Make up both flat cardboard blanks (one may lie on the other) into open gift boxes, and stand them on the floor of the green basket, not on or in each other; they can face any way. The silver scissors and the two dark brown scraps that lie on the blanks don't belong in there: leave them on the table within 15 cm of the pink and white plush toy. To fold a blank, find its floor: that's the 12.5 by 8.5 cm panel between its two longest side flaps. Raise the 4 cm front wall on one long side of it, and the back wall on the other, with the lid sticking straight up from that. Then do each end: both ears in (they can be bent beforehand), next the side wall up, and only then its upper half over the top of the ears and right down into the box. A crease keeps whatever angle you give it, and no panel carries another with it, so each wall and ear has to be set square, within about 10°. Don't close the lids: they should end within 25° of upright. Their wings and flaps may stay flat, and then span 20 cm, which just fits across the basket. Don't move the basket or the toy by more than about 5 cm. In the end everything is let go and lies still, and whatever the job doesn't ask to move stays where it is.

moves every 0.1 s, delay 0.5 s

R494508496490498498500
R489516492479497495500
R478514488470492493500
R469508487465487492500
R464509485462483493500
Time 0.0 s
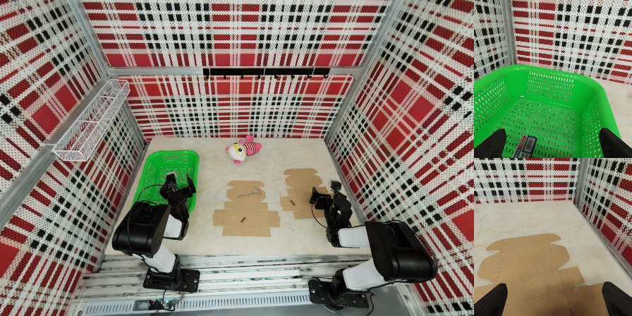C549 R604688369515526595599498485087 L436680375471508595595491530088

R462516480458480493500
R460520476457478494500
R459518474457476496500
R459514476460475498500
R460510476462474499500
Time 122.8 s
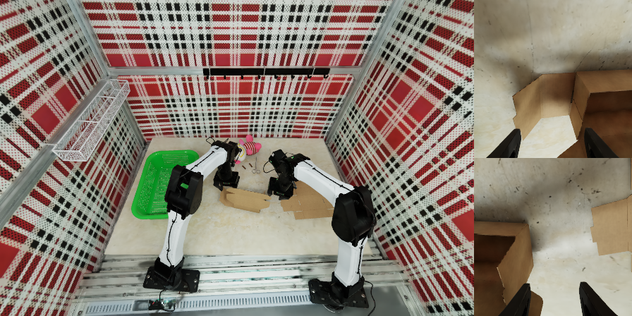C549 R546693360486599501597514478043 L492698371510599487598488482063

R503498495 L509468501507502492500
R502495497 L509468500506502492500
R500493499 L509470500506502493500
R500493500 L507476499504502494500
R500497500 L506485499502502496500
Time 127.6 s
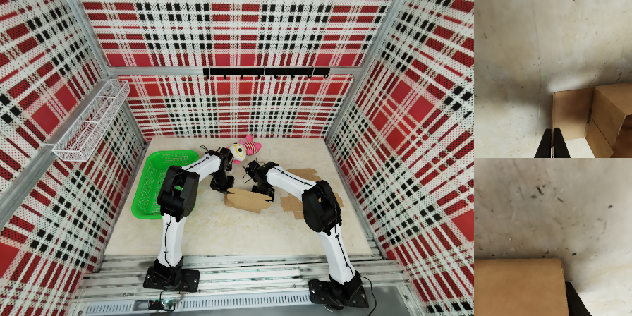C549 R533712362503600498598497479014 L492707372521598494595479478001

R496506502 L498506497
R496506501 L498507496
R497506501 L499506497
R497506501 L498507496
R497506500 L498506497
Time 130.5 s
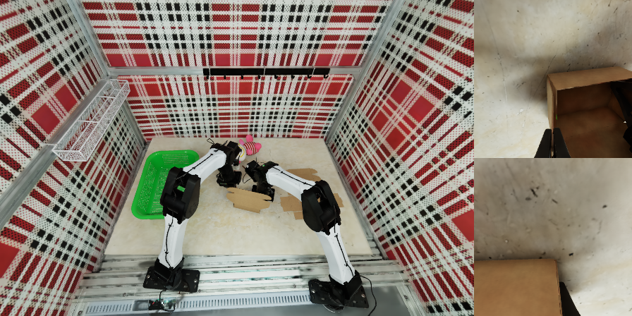C549 R534712362504600497597495477003 L501695371526596492593473477001

R499506500
R499506499
R499506499
R499506499
R499506499
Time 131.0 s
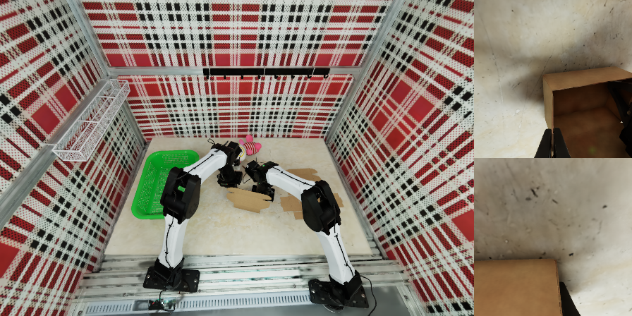C549 R534712362505600497597495477003 L502695370527596492593472478001

R499506499
R499506499
R499506499 L501499500499499500526
R499506499 L501499500499499500526
R499506499 L501499500500501499518
R499506499 L500499501501503499500
R499506499 L500499502501504499500
R499506499 L500499502501504499500
R499506499 L494481499501504499519
R499506499 L487463496500504499519
R499506499 L481454498501503498510
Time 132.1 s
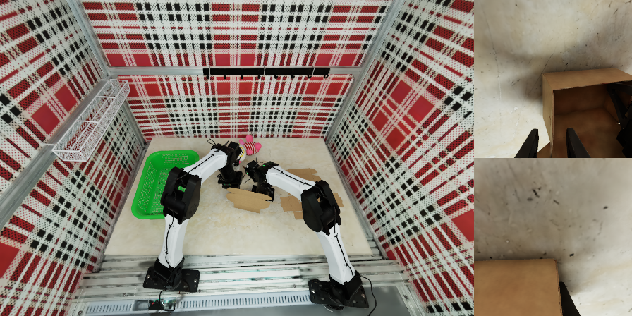C549 R534712362505600498597495478003 L502695370527596491594472483025

R499506499 L476451500502502498500
R499506499 L470465506504502498500
R499506499 L468475510506502497500
R499506499 L475495512507501497500
R499506499 L483510512507500497500
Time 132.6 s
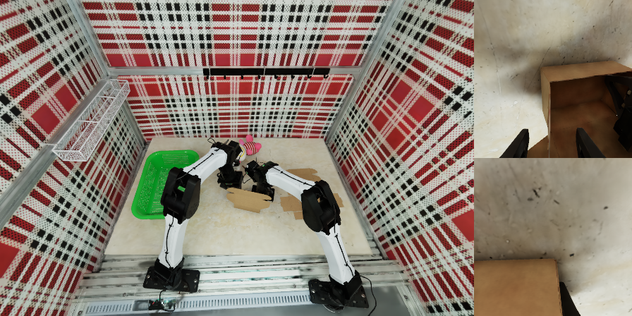C549 R534712362505600498597495478003 L502692369527596489594471480044

R499506499 L490520504504500499500
R499506499 L495522501502500501500
R499506499 L497510504503500500500
R499506499 L498502506504500500500
R499506499 L498499506504500500500
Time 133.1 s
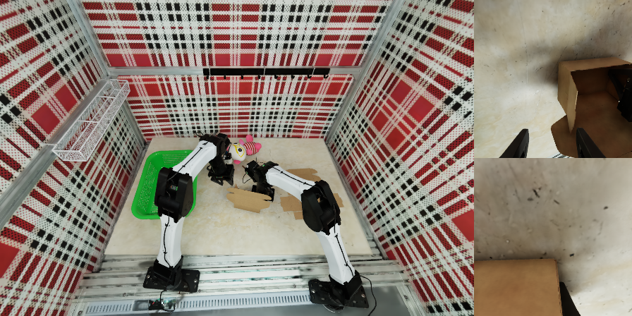C549 R534712362505600498597495478003 L492687372528595490593470480044

R499506499 L497498505504500500500
R499506499 L497499503
R499506499 L497499503
R499506499 L497497503
R499506499 L497495503
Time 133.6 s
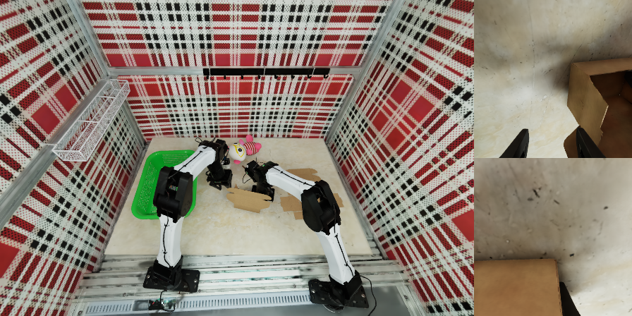C549 R534712362505600498597495478003 L491694371528595489593470480044

R499506499 L497495502
R499506499 L497495501
R499506499 L498494501
R499505499 L499496501
R499506499
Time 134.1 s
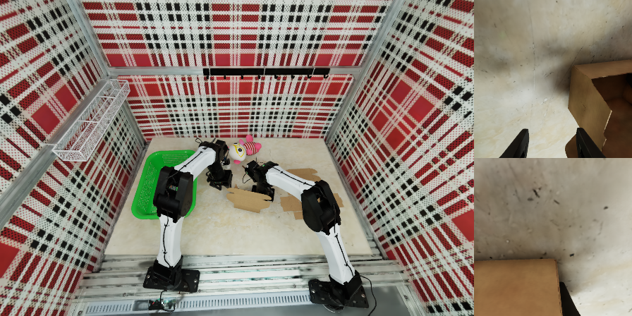C549 R534712362505600498597495478003 L491695371528595490593470480044

R499506499
R499506499
R499506499 L512504500498500498500
R499506499 L524509501498500496500
R499506499 L532513498497499494500
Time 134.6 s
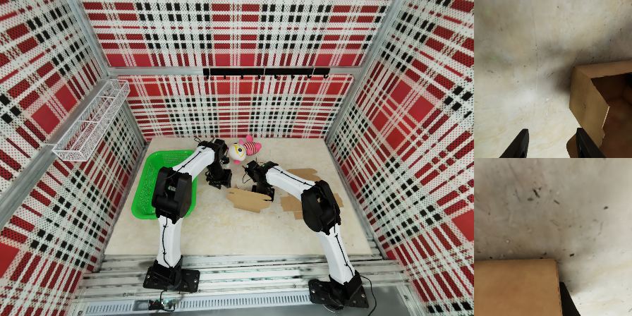C549 R534712362505600498597495478003 L490694372528596492593471479044

R499506499 L537517496496499492500
R499506499 L538523494495499493500
R499506499 L534528493494499494500
R499506499 L528533491494499495500
R499506499 L523534491494499496500
R499506499500499500517 L516529491494499497500
R499506499500499500517 L512522493494499498500
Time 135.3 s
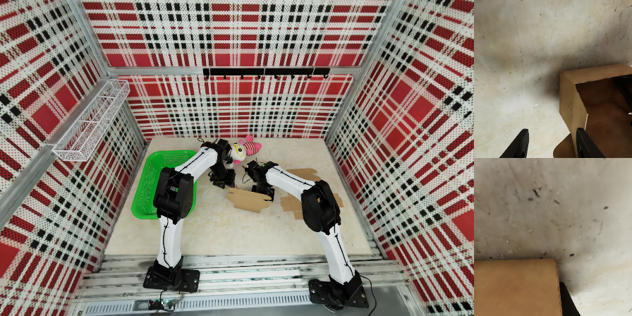C549 R534712362505600498597495478003 L496694372532595494592468478044

R496488502502498509524 L510517494494499499500
R492470504504498518513 L509515494494500499500
R494461503505498521507 L509515494494500499500
R497452502505499520500 L509515494494500499500
R502438503507500519500 L508514494495500499500
